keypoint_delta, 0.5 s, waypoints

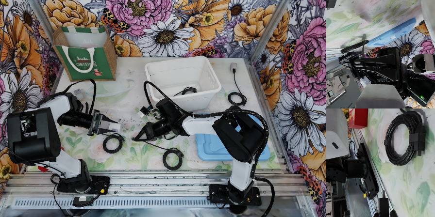R -88 759 350, -87 43 -24, 33 88 34, 8. L -188 713 380, 91 41 0, 20 -44 87, 34. Camera 844, 2 83 55, 100 -2 0

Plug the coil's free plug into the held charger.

R499472501495486503487473497 L504504494493518468506487527
